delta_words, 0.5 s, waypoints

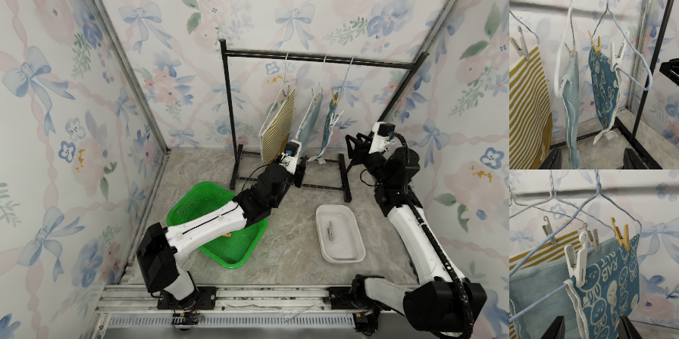R 341 480 529, -29 -3 96, 95 9 29, 39. L 144 498 457, 52 1 86, 86 -3 -52, 43. Camera 893, 1 78 63, 100 -1 0

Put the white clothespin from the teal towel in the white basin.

R left 4 up 10 near 1 tipaway 2 ccw 2 tipleft 1 close 1 L right 46 up 9 near 4 ccw 2 tipright 1 open 1
